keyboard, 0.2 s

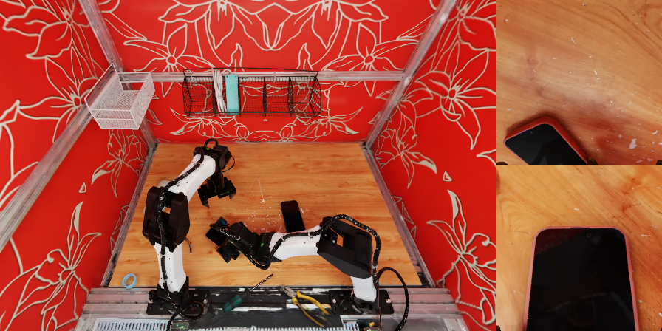R -88 849 341, -60 67 43, 58 0 81, 93. L -116 775 464, 3 100 -7, 91 0 41, 88. Camera 879, 0 77 64, 100 0 0

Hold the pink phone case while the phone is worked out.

R> f4 w1 L> x1
